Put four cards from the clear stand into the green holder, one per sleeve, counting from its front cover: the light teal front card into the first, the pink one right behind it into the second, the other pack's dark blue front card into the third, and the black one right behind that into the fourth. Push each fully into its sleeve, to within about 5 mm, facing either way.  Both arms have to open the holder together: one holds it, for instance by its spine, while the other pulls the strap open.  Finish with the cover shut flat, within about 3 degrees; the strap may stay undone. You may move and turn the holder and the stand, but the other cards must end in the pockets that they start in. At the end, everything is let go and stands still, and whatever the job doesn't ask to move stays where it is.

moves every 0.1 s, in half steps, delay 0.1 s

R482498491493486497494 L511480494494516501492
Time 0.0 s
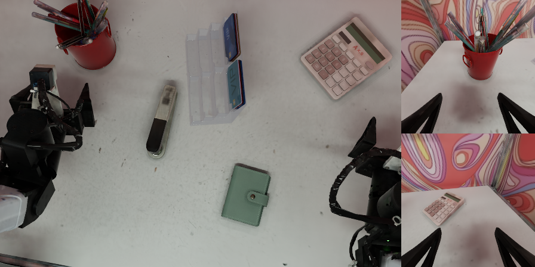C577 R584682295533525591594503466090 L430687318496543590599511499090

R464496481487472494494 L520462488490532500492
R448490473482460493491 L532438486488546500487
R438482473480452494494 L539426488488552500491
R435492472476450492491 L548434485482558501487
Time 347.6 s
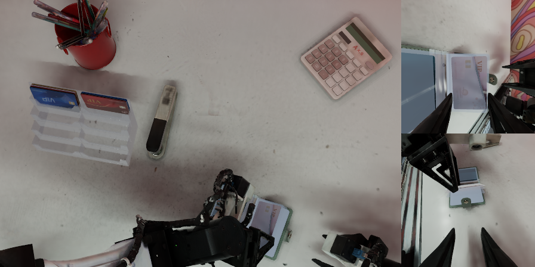C577 R549694242430563533547506588044 L524698247573568508567431473055

R474498521512492510500 L504484499489502476490
R477498519508496509500 L506484499492502477490
R477498517506496509500 L506486499492502479490
R479498516504496509500 L506486499492504481490
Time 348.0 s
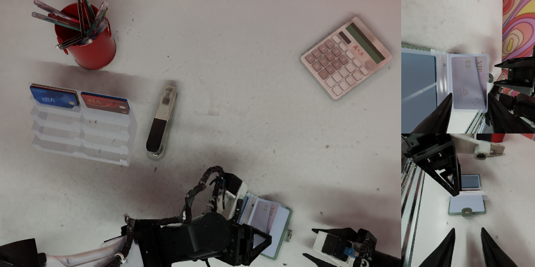C577 R545695244426559532541502591044 L523697248580560506560423477055

R478500514503496507500 L506486499492504481490
R480500512503498507500 L506486499492504481490
R485498509503500506500 L508488498495504485490
R492496510 L508488498496504489490
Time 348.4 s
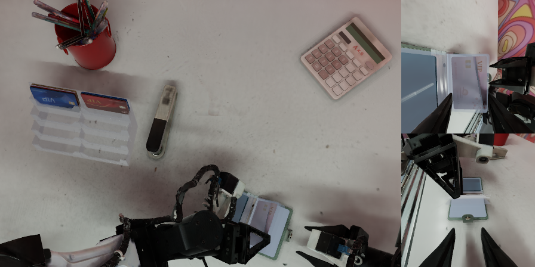C577 R543695245424557531539503592044 L523697248583556505556420478054

R496494509 L508490498496504491490
R495494507 L508490498497504493490
R495496505 L506490497497504493490
R494496503 L506490499498502492490
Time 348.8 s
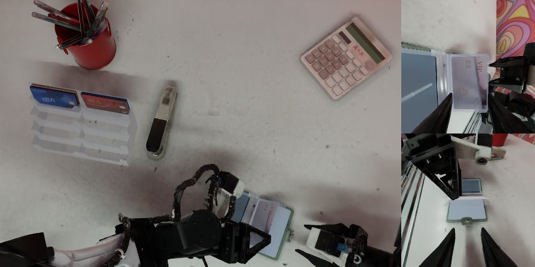C577 R543695246424557532540502592044 L523697248584555503554419479054

R496496503 L504492499499502494490
R496498501 L504492499
L504494499
L502494502
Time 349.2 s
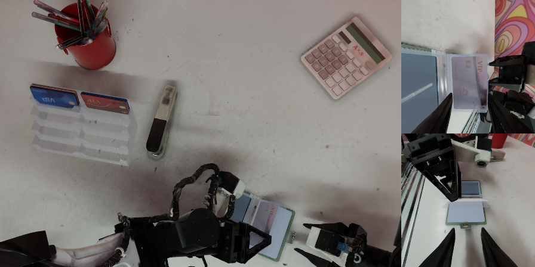C577 R542695246423556532540502592044 L523696247585553502552417480054

L502494502
L502494502
L503496504
L503496504
L503496504
L502496502
L503496504
L503496504
L501496504
L500496502
L500496502
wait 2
L498496502498500492505
L496496503495500483500
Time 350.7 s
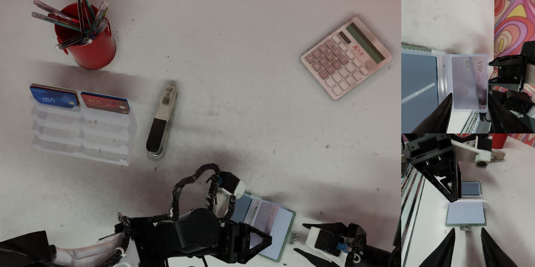C577 R542695246423555532540503592044 L524696247585552501552417480054

L494496503492500477507
L494500503489500474500
L496494501486502472508
L498490500486502470500
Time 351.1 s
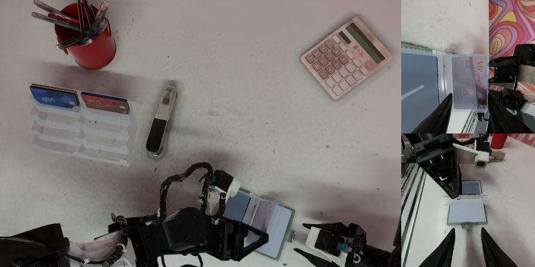C577 R542695246423555532540503592044 L522696248590544501543412482054

L498492498490502478500
L499494496493502485500
L501494496495502493500
L501496496495504497500
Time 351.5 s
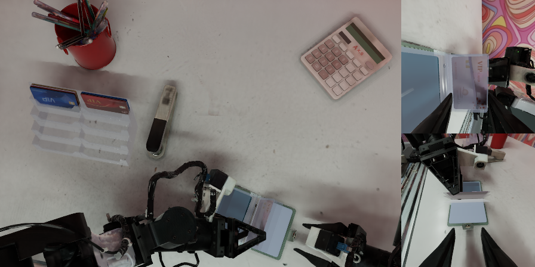C577 R542695246423555532540503592044 L522695249594535501535407486055

L501498496
L499500494
L499500496
hold
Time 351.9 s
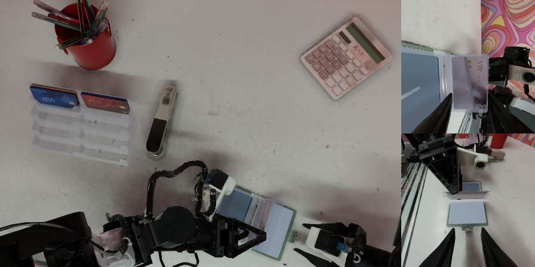C577 R542695246423555532540503592044 L522695248594534500533407486055

hold
hold
hold
hold
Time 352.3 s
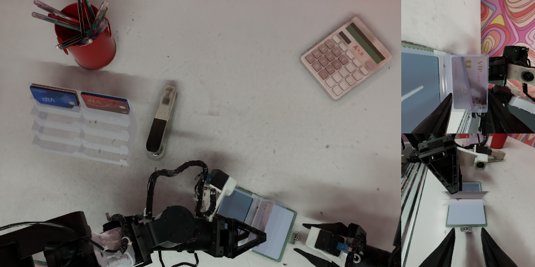C577 R542695246423555532540503592044 L522695248594533498533406487055

hold
hold
hold
hold
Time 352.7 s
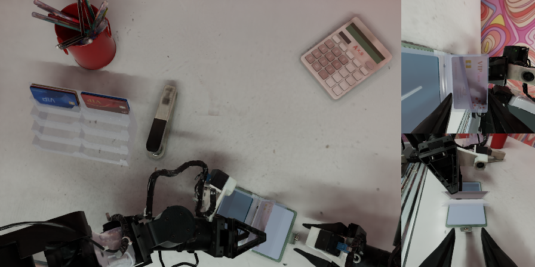C577 R542695246423555532540503592044 L522695248594533498533406487055

hold
hold
hold
hold
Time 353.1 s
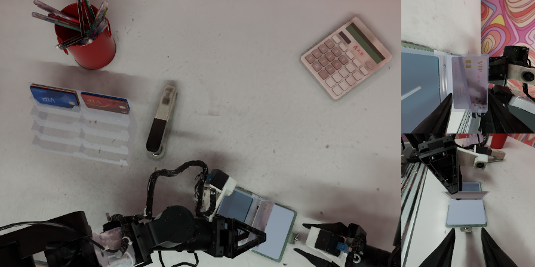C577 R542695246423555532540503592044 L522695248594533498533407487055

hold
R495480507493498487474
R488460512488498472474
R484452523485500464473
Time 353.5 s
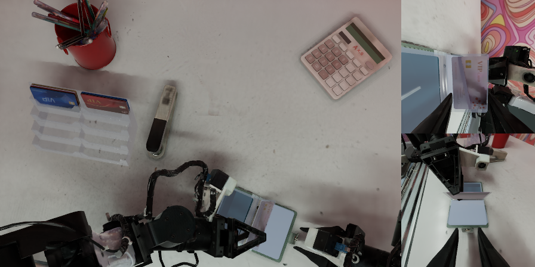C577 R541694245423557529538503593026 L522695248594533498533407487055

R486456531485508462487
R483486528480514471489
R479504528482516479500
R482512532489516486500
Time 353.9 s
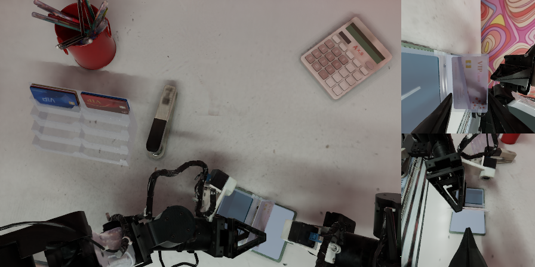C577 R534687247432570521533503594000 L522695248594533498533407487055

R482510544498516490500
R487508549507514493500
R489508547509514494500
R498512541509512496500
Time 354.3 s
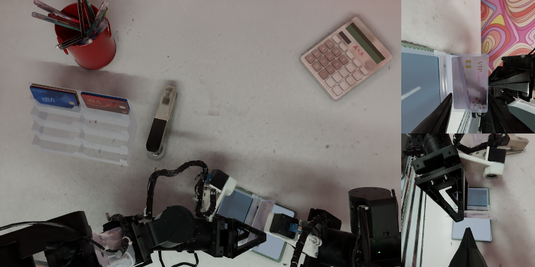C577 R530690249434573519535507593000 L522695248594533498533407487055

R502520532509510496500
R509526525507508497500
R510524522507506497500
R511518524509506496500
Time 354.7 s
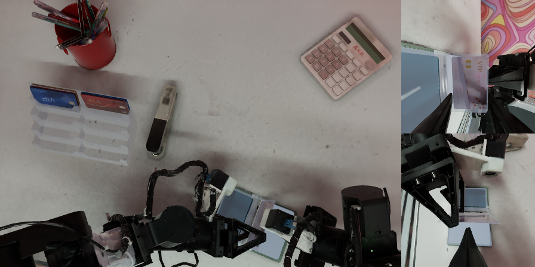C577 R530694250435573521537507593000 L522695248594533498533407487055

R511514524509506496500
R510514522509504496500
R512516522509504496500
R514516522509504496500
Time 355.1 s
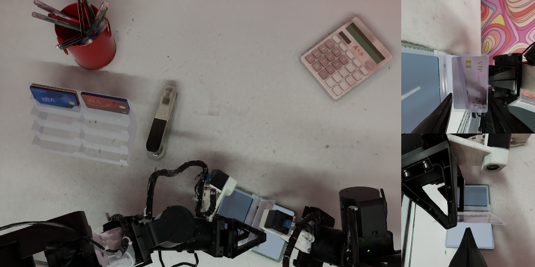C577 R530696250435573521537507593000 L522695248594533498533407487055

R512512522509504496500
R510504522510504498500
R510502522509504496500
R510502520509504496500
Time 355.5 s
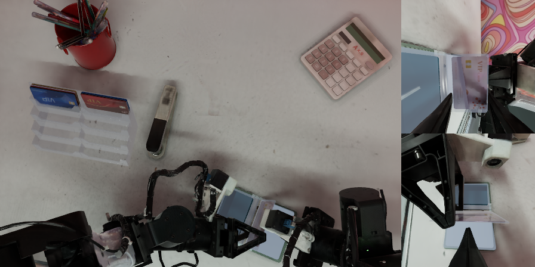C577 R530698250435573521538507592000 L522695248594533498533407487055

R510502520509504496500
R510502520509504496500
R510502518509504494500
R507502513505502495500
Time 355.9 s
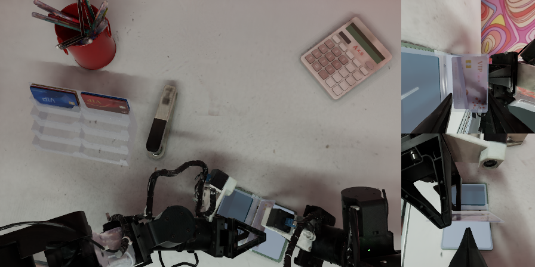C577 R531698251435572524539504592000 L522695248594534498533407487055

R503502506
hold
hold
hold
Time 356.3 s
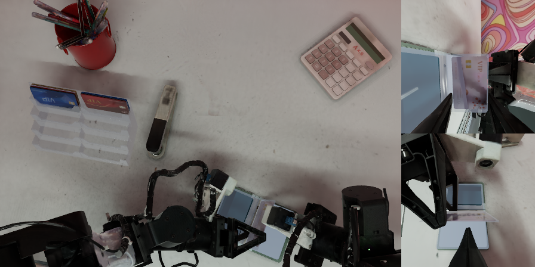C577 R531698252436573525539503592000 L522695248594534498533407487055

R500490500 L502498500500500500514
R500480500 L502496500500500500509
R500480500 L502494500500500500515
R498480502 L504492499500500498509
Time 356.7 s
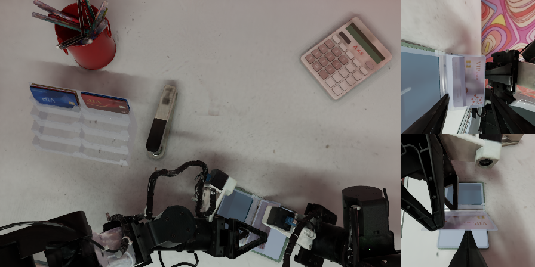C577 R531698252437573525539503592000 L522695248594534498534407487067

R496480503 L490480500502500498506
R494482503 L473472499
R494482503 L459448500
R493480505 L457424500
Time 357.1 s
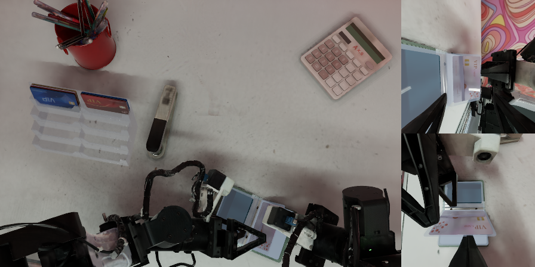C577 R532698252438574525540503592000 L520694248594534499534407488074

R495482505 L473428499
R494486503 L473432495
R496494499 L466444490497504505500
R496496499 L465452488497504507500
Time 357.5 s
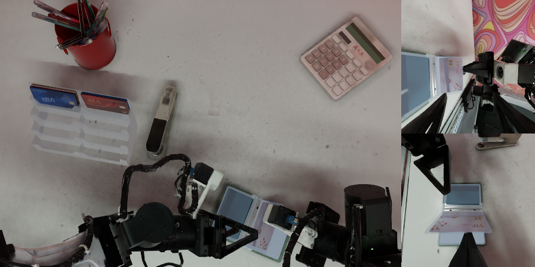C577 R532696253438574526540502592000 L515681250595531501531406487074

R496498499 L456462502507516513500
R496498499 L444490517515526524500
R471494506 L436500529522534530494
R447492512 L439490520526544530494
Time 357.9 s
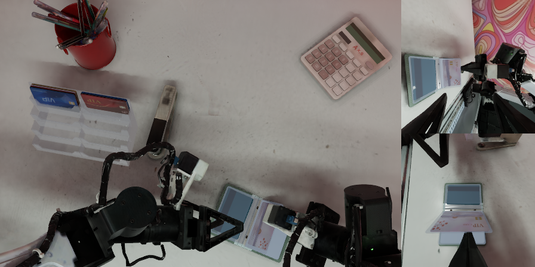C577 R531696252437574525539503592000 L507675256592539501538410481072

R428496520 L439486510528550529493
R429502532502508500500 L434490505528552531500
R436516539502512498500 L429494501526552532494
R441522544506514497500 L427494500526552532500
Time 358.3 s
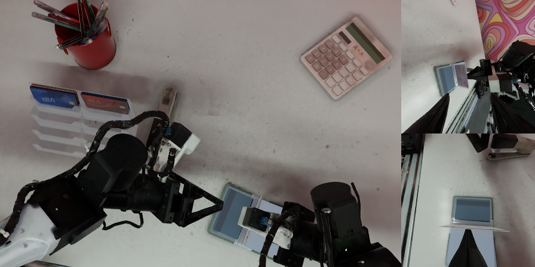C577 R520695251435573520534505594000 L500673263586551494546419463064

R450526548507514497500 L425492500525552532494
R456528547508514498500 L424496498523552532500
R489490537510514500514 L424500498521552533495
R519456523510512500506 L424500496518550531500
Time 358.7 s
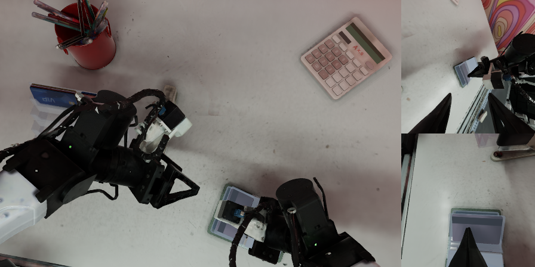C577 R512700254436575519535506593001 L490670270575565488548434442057

R526448517510510500500 L441502489513540524500
R545454501508508498512 L445502490511534524500
R564476482501504496517 L446500494513532524500
R572488470497502494510 L448494504512530522500
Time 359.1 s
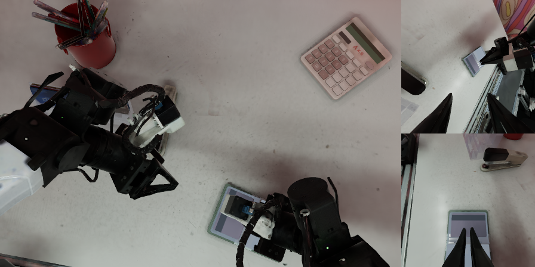C577 R515692256435572526540502592014 L482670273564575483543446428055

R575498457497498494519 L447492508514528522493
R579512444493494495519 L448494504512528522493
R584520437491492496510 L446494504513528524500
R557520446491490496500 L459496498508522519500
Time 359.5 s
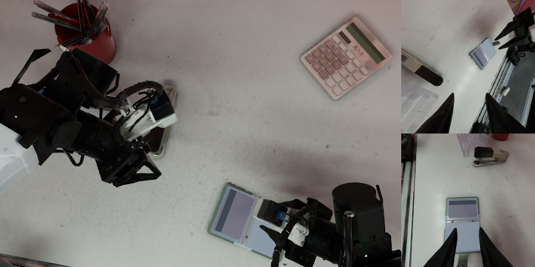C577 R530687254437572531544500590037 L475669277554583484538459417049

R550528443491488498500 L456494502508524521500
R554534441491488498500 L448494506510526522500
R555534447491492498500 L451492509510524520500
R532550455490490492500 L443490511515528524493
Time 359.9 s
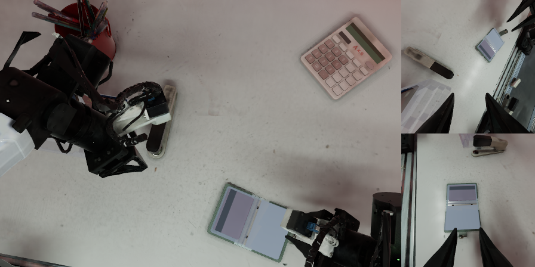C577 R539688250438573530544500590037 L470668281546587486533468411049

R509570462489488488500 L437490512516532530493
R500564467488490490500 L428488520521536533492
R502546479492494491500 L423488525521538535500
R506526491498498492500 L421490523521538535494
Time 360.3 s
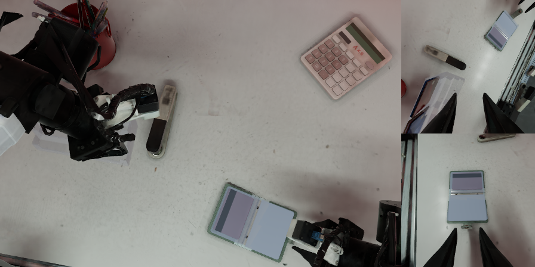C577 R541694246439575524541503591037 L462666286535594493523484404039

R507522493498498492500 L421490523521538535500
R506522489497498493500 L421490521521538535495
R506522487497498493500 L423488523521540535500
R504520487495500495500 L424490529519538533495
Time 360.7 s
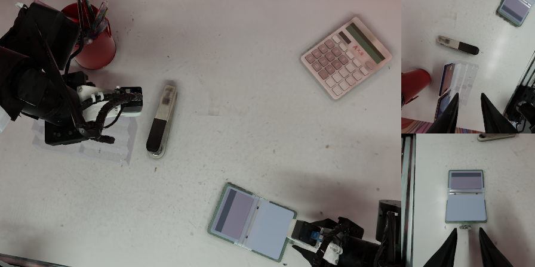C577 R541696246440576525540501592037 L450665294518598503505502400032

R502514491 L426490531514536532500
R504508497 L428496536507530527500
R502502500 L432502540499528525500
L438510538490522520500
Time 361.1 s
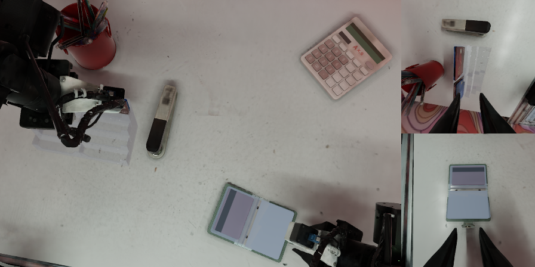C577 R542697245441577523540502592037 L440665302506599510490510401029

L447514533483518518500
L457512521480514512500
L465510509478510510500
L471506497477508507500
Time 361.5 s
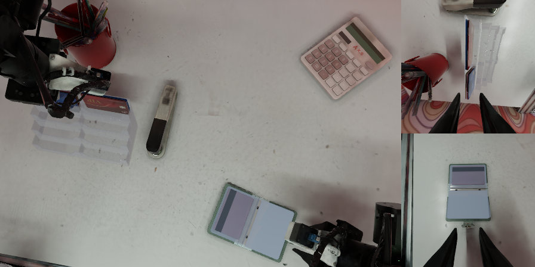C577 R542697245441578523540502592037 L433668310501600506484506401029

L478504492479506506500
L481504487478504504500
L485502485480502504500
L485502485480502504500
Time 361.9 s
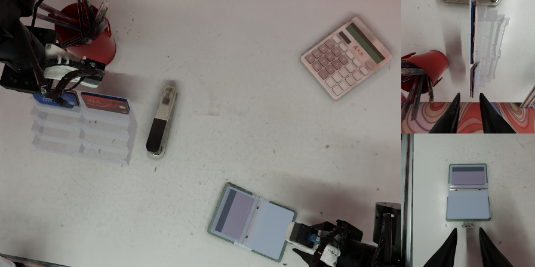C577 R542697245441578523540502592037 L430669313499600501482501402029

L485502485480502504500
L483504487480502504500
L486502482482500503500
L492500477484500503500
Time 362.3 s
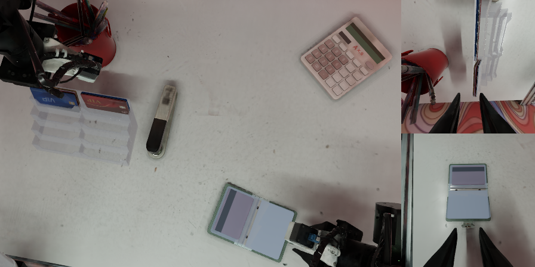C577 R542697245441578523540502592037 L429670316498600498481497402029

L495496473486500501500
L497494474488500500500
L497494476488500500500
L497494476488500500500
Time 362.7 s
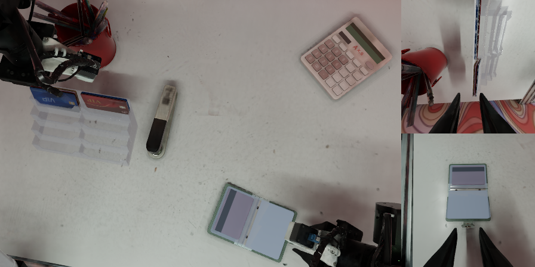C577 R542697245441577523540502592037 L428670315498600496481496402029

L498496478490500500500
L499500482490500502500
L500502488494500501500
L501502494
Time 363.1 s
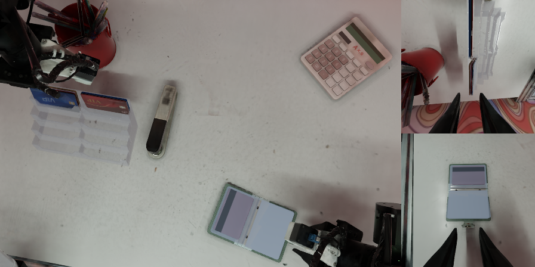C577 R542697245441578523540502592037 L428669313497600493481492402029

hold
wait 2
L500518500498500500500
L500534500496500501500
L500534500
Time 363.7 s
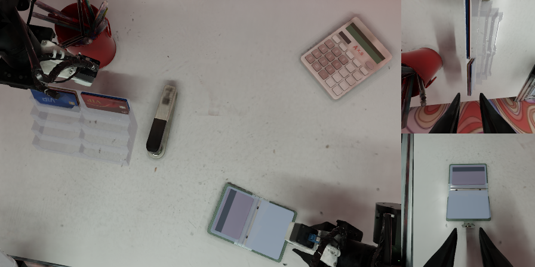C577 R542697245441578523540503592037 L428670313497600491481491402029

L500538502496500501500
L501536506
L501532504498500500500
L501530504
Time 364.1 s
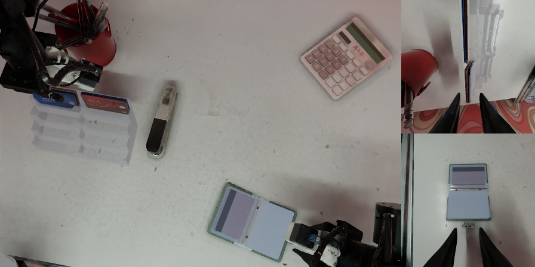C577 R542697245441578523540503592037 L428674312497599488481487403029

L501528506
L500528502
L500528502
L500528502
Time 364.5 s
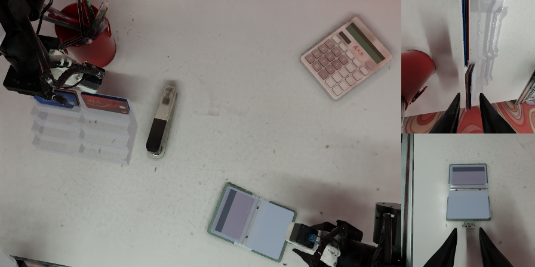C577 R542697245441578523540503592037 L428678312497599487481486403029

L501526504
L501520504
L501514504
L501510504
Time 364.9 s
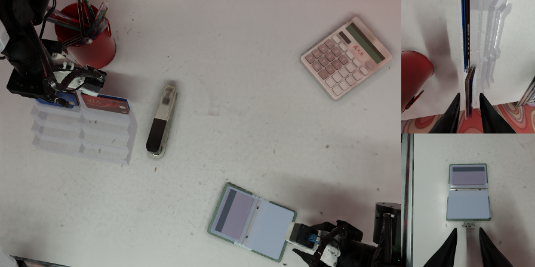C577 R542697245441578523540503592037 L428680312497599487481486403029

L500510502
L500508500
L500508500
L500506500
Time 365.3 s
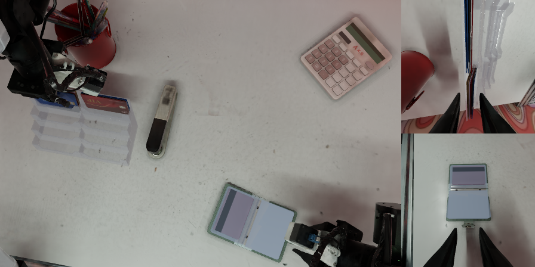C577 R542697245441577523540503592037 L428681312497599487481487403029

hold
hold
hold
hold
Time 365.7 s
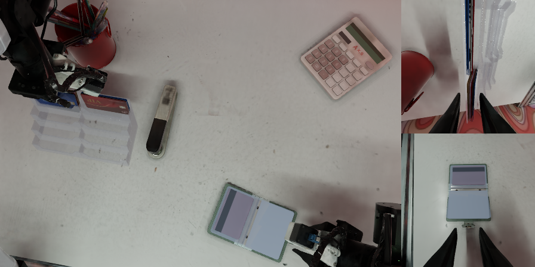C577 R542697245441577523540503592037 L428681312497599488481487403029

hold
L500500498500500500493
L500500498500500500493
hold
hold
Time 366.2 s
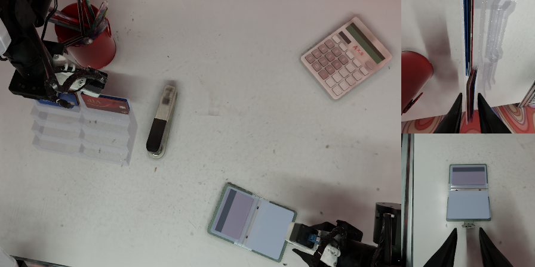C577 R542697245441577523540503592037 L428682312497599487481487403023

hold
hold
L500496502502500500495
L500498502502500500495
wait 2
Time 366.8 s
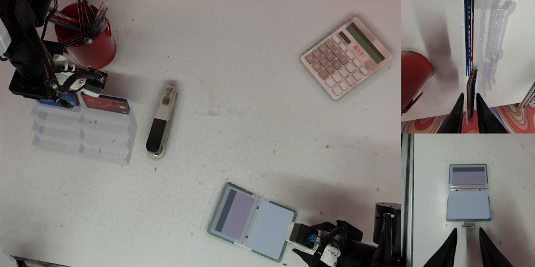C577 R542697245441577523540503592037 L428682312497599487481487403018

hold
hold
L500496500500500500494
L500496500500500500494
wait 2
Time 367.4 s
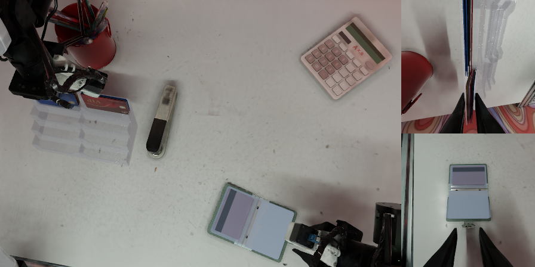C577 R542697245441577523540503592037 L428682312497599487481487403014

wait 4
L501496504
L501498504
L501498504
L501498504502500500495
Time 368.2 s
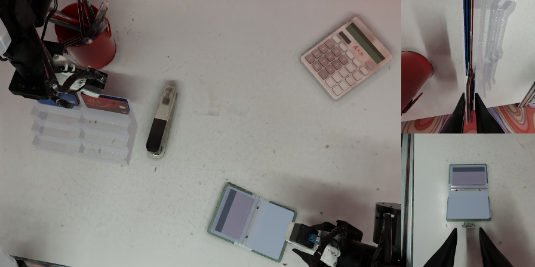C577 R542697245441577523540503592037 L428682312497599487481487403013

hold
hold
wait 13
L500500500500500500504
hold
